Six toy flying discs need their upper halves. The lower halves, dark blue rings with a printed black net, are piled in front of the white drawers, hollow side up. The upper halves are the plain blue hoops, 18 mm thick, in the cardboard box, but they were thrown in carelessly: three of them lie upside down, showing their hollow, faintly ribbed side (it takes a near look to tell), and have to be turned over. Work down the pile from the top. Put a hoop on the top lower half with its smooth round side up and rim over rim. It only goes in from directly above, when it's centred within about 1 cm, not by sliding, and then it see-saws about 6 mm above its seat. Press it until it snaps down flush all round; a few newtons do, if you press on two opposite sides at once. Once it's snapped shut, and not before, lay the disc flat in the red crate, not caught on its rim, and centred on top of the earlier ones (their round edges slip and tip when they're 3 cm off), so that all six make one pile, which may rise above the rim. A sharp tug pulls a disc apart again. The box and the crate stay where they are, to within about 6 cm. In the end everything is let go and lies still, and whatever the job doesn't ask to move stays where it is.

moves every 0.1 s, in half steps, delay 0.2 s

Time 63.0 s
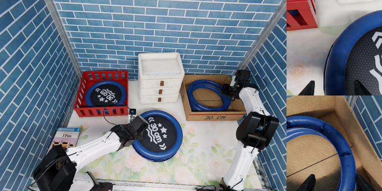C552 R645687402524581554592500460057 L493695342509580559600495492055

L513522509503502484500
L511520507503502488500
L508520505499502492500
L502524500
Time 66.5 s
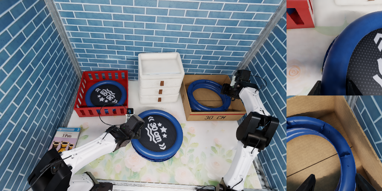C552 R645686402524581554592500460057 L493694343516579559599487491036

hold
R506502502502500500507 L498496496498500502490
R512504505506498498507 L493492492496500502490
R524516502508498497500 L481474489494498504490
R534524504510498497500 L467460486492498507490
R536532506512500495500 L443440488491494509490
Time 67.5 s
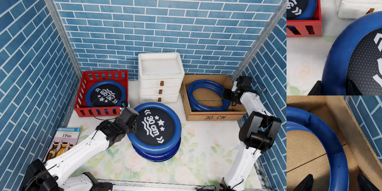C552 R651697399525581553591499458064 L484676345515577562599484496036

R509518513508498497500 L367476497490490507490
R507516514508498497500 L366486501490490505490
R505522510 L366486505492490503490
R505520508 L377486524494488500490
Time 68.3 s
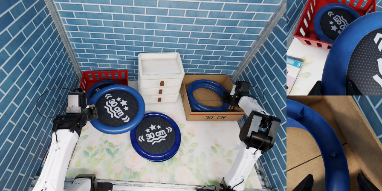C552 R652702399525579555591500459064 L438662352495575566596485525036

R503510510 L443526638500484496490
R503510510 L443526642502482496490
R503510510 L441526644502480496490
R503510510 L441530634504478496490
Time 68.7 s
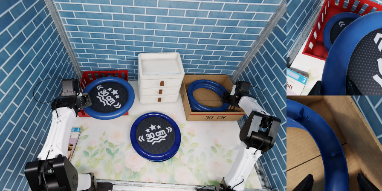C552 R652702399525579555591500459064 L427666370490577563593485533036

R505510508 L444538626502478496490
R502512506500500500460 L453554601502480498490
R502512504500500500460 L461566585502484498490
R500510502500500500478 L473576554500488498490
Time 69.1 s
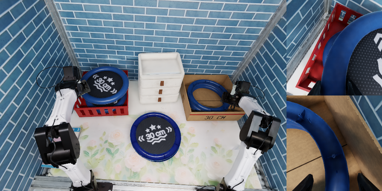C552 R652702399525579556591500459055 L418669393486576563590484540036

R500508500498500500489 L481574539498490496490
R500508500498500500489 L486560525498492496490
R500508498498500500489 L489552515496494496490
R500504494 L492544507496494496490
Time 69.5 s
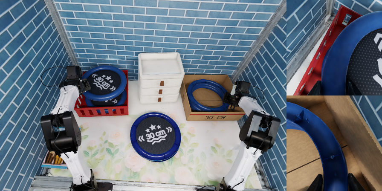C552 R652702400525578557591500460036 L414678402483576563588483544036

R500498494496500500490 L494538502494496496490
R500488494 L496538500494496496490
R500478494 L498538498494496496490
R502472496 L498538498494496496490
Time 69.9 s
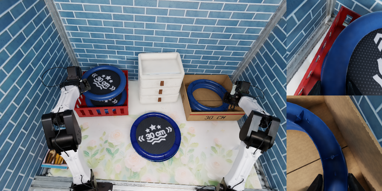C552 R652702400525578557592500460036 L414679402483575563588483544036

R502468498 L498540498494496496490
R504472500 L498538496492496497490
R502478496 L498532494494496498490
R502486494 L498518494
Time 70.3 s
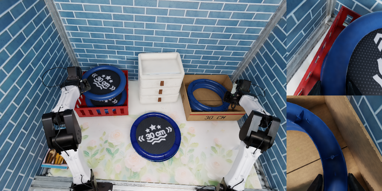C552 R653699401525579556592500460036 L414682403483576563588483545036

R502486494 L500506496
R502486496 L500496500
R502486498 L500494502
R502484498 L500494500
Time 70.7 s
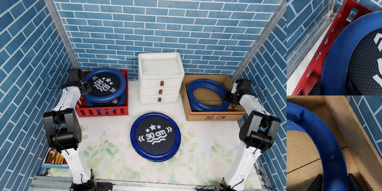C552 R653700400524580555592499460036 L413684402482577561587483547036

R502484500 L500496500
R502486500 L502496500
R502486502 L502496500
R500486502 L500496500
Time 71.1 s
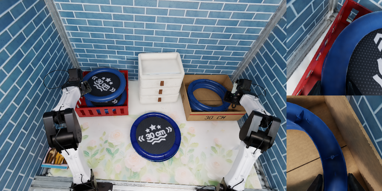C552 R653699400524580555592499460036 L413684402482577561587483547036

R500486502 L502496500
R500490500
R500490500
R500490500
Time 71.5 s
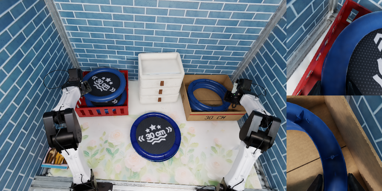C552 R653699400524580555592499460036 L413684402482577561587483547036

R500490502
R500490500
R500490500
R500490500
R500492500
R500496500
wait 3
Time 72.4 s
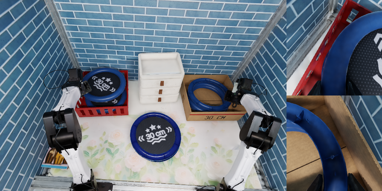C552 R653697400525579556592499460036 L413684402482577561587483547036

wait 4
R498500498 L498500506504500500490
R498496496498500502490 L497502514510500501490
R498484494 L497524518514500501490
R495470492494500502490 L499542522514502503490
R496444494 L499566518512502501490
R498422498 L499578520510500501490
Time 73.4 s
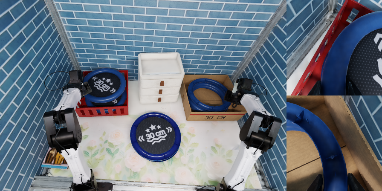C552 R652697399524581554592500460036 L413689402482576563587483546036

R494416494 L499584516506500500490
R489416487498500502490 L499588514500500500490
R478422475498500504490 L499574510
R472428466500498506490 L499558508498500498490
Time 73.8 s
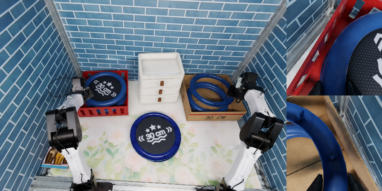C552 R653685401525579556592500460036 L413698403481574565587482546036

R459440449505494512490 L498540506498500498514
R448448437509490517490 L498532506498500498508
R430466416510486531490 L502532502496500498507
R422472415515482539490 L504538494490500497500
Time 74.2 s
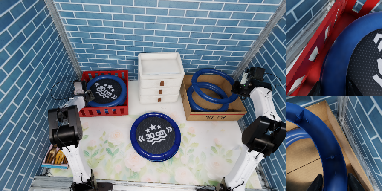C552 R650673395523578558591502460036 L413702403481573565587482546041

R418478411519480547490 L505530486486500495500
R410478412521480551490 L507518480482500495500
R397482427524478555490 L517486477482502493500
R386482437526478556490 L527448478483502491500
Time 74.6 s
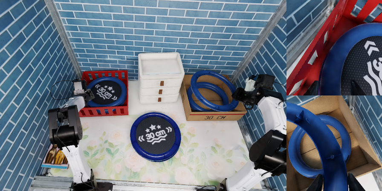C552 R640667377507577563591520465036 L413702404481573566587481546044

R373488454526478558490 L550416471489504481536
R363492465526478558490 L573400459494508470536
R356492479526478558490 L608420431493514456519
R347490486528478558490 L630446407488518445500
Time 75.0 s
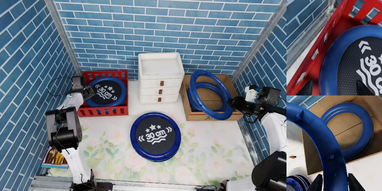C552 R625665364485569571585546474036 L415692402484575565586479546070

R343486490528478556490 L643476386484520437500
R347480490528480556490 L650496374479520431500
R351470492528482554490 L652502370479522429500
R353466492528484554490 L652496372479522429500
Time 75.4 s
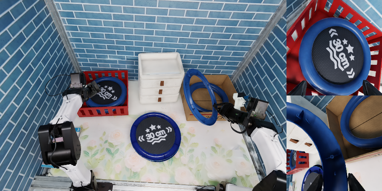C552 R602666359463554576572568487036 L433677391506573569582457538079

R355460489529484552490 L650486376481522429500
R357458487529486552490 L648480378483522427500
R363454487529488552490 L646476380483522425500
R369448489529492552490 L643470384485522423500
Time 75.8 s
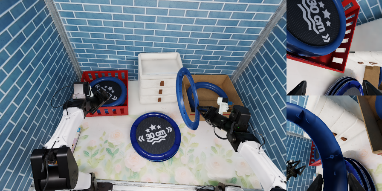C552 R575665354442531576550587503036 L457671370539566564565431531079

R373444488529494550490 L639458393487522423500
R375444488529496550490 L636452397489522421500
R379456488525496548490 L634448399491522420500
R385462486521496547490 L630446399491520422500
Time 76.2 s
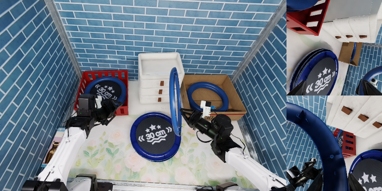C552 R553661349431511572530594514036 L476667353564551558543414527079

R401470486519498539490 L616452408491520430500
R415474488516498533490 L599456421492518438500
R439482494511500521490 L571478445491512458500
R454488499509500515490 L550498463490510475500
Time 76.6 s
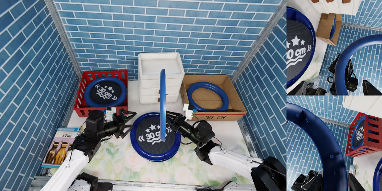C552 R530660344425492565509597522036 L499660333586521546511404524079

R476484504509502509490 L525504486493502488500
R486488507509504507490 L512508501494498494500
R495494508506504504490 L505508508
R493498509 L502512506
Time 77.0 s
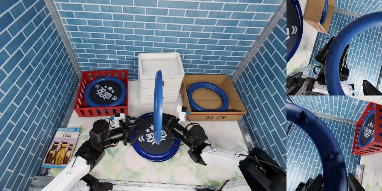C552 R525659343425487564503597523036 L506658327590512541501403526079

R490502507 L502518506494500502500
R490504507 L502518504494500504500
R492504505 L504518504494500504500
R496502502 L502514502
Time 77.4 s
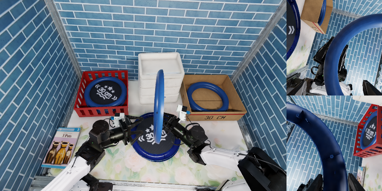C552 R525659344425486565502597524036 L506658328590511542500404526079

L502512502
L500508500
L500508500
L500506500
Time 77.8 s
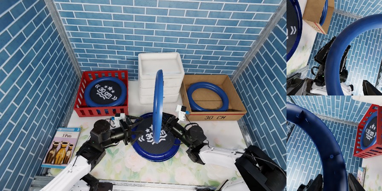C552 R525658344426485565502597525036 L506659328590513542501404528079

L500504500
hold
hold
hold
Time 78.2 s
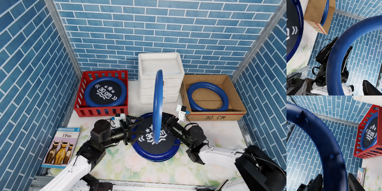C552 R524658344426484565503597526036 L506660328590514542501404529079

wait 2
L506496502502498500500
L512494505504496498500
L528492502504496498500
L540488503506494496500
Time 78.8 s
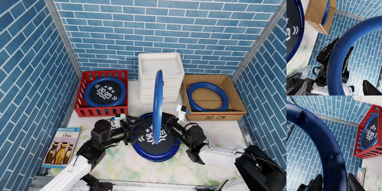C552 R524658344426484565503597526036 L507661328590515541502404529079

L550484501506496494500
L552480503505494492500
L547474507505494492500
L539466507505496490500
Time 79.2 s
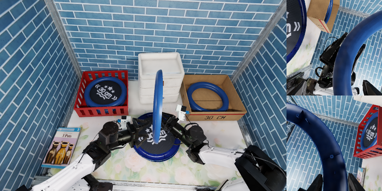C552 R524658344426484565503597526036 L515664325590518539506405530079

L527458510507496488500
L522460507505498490500
L514462507505498490494
L510464505505498490494
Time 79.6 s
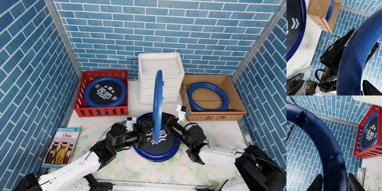C552 R524659344426485565503597526036 L520665325590518540506405530079

L506466506503498490487
L506470506503500492487
L506472504501500492487
L506478502502500494487
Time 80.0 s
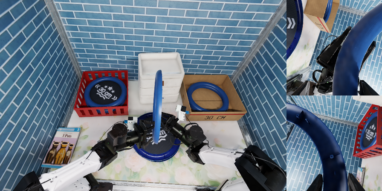C552 R524659344426485565503597525036 L521663325590516541504404528064

L504480502502500494487
L504486500502502496487
L502492500500502498487
L502496498500502500487
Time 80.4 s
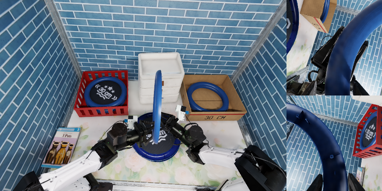C552 R524659344426485565503597525036 L521661326590514542502404528045

L500502498500502500487
L500504498500502500487
L500502498500502502494
L500502498500502502494
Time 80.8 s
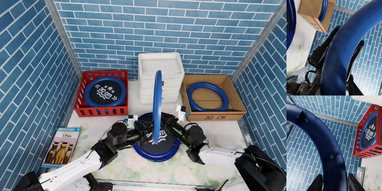C552 R524659344425485565503597525036 L521660326590513542501404528037

L500502498500502502494
L500502498500502502504
L502502496
L502502496
L500502496
R502498500500500500537
R502498500500500500537
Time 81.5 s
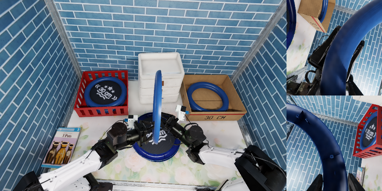C552 R524659344425485565503597526036 L521660326590513542501404528037

R500502500498500498524
R498508500 L498492506504496496500
R506516498493498490500 L498492506504496498500
R516524493491496485500 L498494504
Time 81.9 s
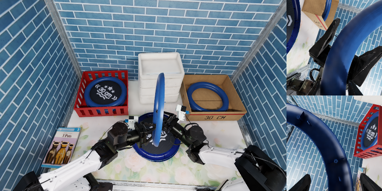C552 R524658344426484565502597526071 L522662325591516539504405530036

R537536486486496475500 L490512503507500508500
R555550480484494465500 L482528503507504520500
R575568481479494451500 L460554505510508537500
R587580486474492442500 L442572508511510551500
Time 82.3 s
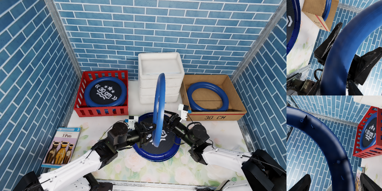C552 R530657344425489566507597525071 L521663325591518538507404528036

R596588498471492432500 L425576513516512561500
R599590506469490428500 L417578513519516569500
R599580516469490428500 L413576518519516575500
R601572515469492428500 L413576518519516577500
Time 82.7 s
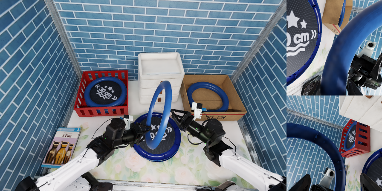C552 R548659347429511569532593518071 L510674329584540538534408522036

R596572504469494426500 L415574520517516581500
R592576498467498426500 L413572526515512583500
R577584477463500422494 L414564530518508585500
R570584463463506420494 L414556532517506583500
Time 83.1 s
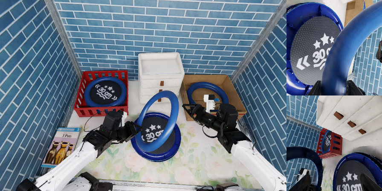C552 R564660353438535571558581511071 L500681333570561537562422511036

R554578444462508416487 L418548531518504585500
R544574431464510414487 L422540533518504585500
R533566424466512414487 L432532533517502583500
R535556422470514416487 L442528530517502581500
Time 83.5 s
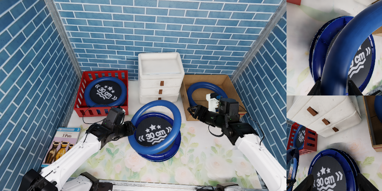C552 R572666350461564566585553499056 L489688339541581542589455500036

R526544434477514425487 L462526525515500569500
R517536447482514433487 L475522522514498557500
R496538464485512449487 L497520514511496541500
R476544475485512459487 L513516511508494528500
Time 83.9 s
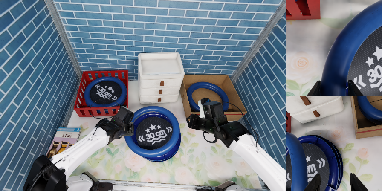C552 R570671342484578560597524495039 L486691342519587545598483492036

R469542484488510471487 L522514507505492516500
R463536490490508477489 L524512504505490510500
R478526493493508482494 L516508505504488506500
R486520493493506484500 L511504507504490504500
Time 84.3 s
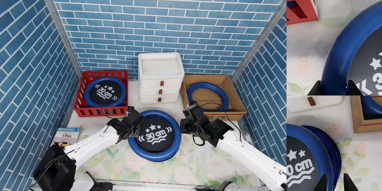C552 R560676339498583556600506495019 L491695342509588546599497487036

R503514490493506486500 L501500510504488502500
R511510489493504488500 L497498510504488502500
R515510489493504488500 L495498508504488502500
R515512489493502488500 L493498509504488504500
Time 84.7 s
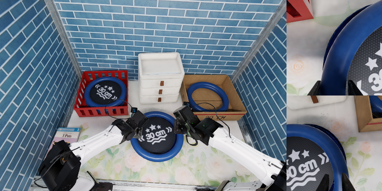C552 R556677340500583556600505494017 L493696342509588546599497487036

R515512489493502488500 L493498509504490504500
R515512489493502488500 L491498509504490504500
R513510489493502490500 L492500505504492502500
R509508491496502494500 L492500503502494502500
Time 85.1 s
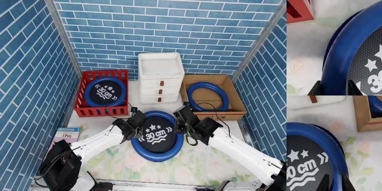C552 R557678339502583555600502493017 L493695342507588547599498489036

R506504496 L496500500
hold
hold
hold
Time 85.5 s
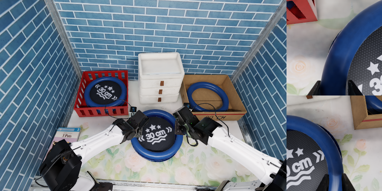C552 R558679339504584553600500492017 L493695343506587548600498492036

hold
R498504498498498500500 L502506504500500500490
R498508496494498500500 L505512508502502498490
R498514494488498501500 L505522512
R497518492482498503500 L505530516
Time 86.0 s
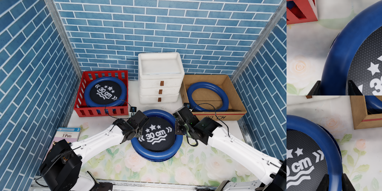C552 R558679338505585553600499492017 L493696343505587548600499492036

R495520492476498506500 L499540510
R497522490472498506500 L496546504498502502490
R497524490472498506500 L494538500
R497526488470496506500 L494528500498502502490
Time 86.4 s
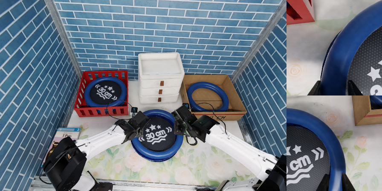C552 R558681338505589546600498492017 L494700344506587549600498492036

R497528486470496506500 L492520499498502502514
R497526486470496506500 L490516497496502502514
R497526486470496506500 L485516489490502505511
R497524486470494506500 L481516479484504507500
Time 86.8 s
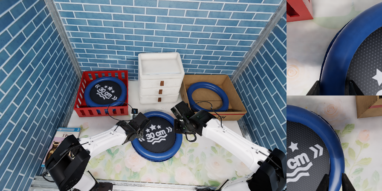C552 R558684338504593536600499491017 L494702345506587549600498492044

R497524486468494506500 L478508469470504508500
R497526484468494506500 L479496461458506509500
R497526484468494506500 L483480459449506509500
R499526482468494506500 L481478453439506510500
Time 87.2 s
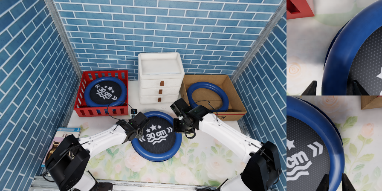C552 R558688339503597524600499491017 L493701344505589545600498492049

R499524484468496506500 L481486451433506510466
R497524486470496506500 L481494453429506511466
R495524488474496506500 L483510459436506508482
R497528490476496506500 L486520465444506506500
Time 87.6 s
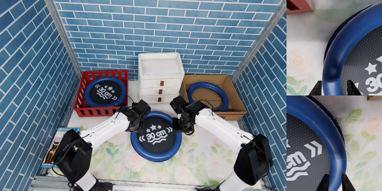C552 R558692339502599511600499491017 L495694345504597523600497494016

R497530492482496505500 L488530469458506503500
R498534496488496507500 L490534477470506502500
R496540496492496507500 L493542480480506501500
R496548496494496506500 L495548486486506499500
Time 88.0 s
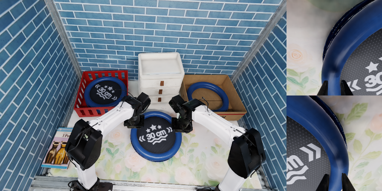C552 R557696340502600504600499491017 L495697345503600506600498494016

R497562492494498504500 L493558486490504499500
R497570492494498504500 L491570483488504501500
R503578484490498503500 L484580471484504503500
R505588480484498501500 L482590467480504507500
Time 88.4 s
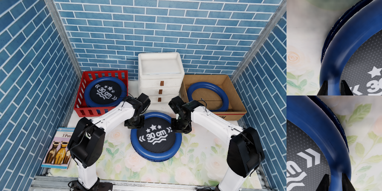C552 R557698340501600506600500492017 L495699346504600507600496494016

R500500500500500500500 L500500500500500500500
hold
hold
L496508496
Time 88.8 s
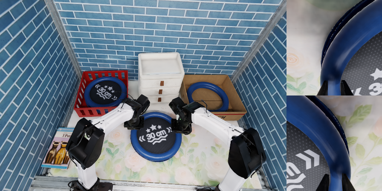C552 R558699340501600508600500492017 L495700346504600508600496494016

L491510493
L493508492
R503492492494500500500 L491504485492502503500
R505484484490498499500 L487502479488502505500
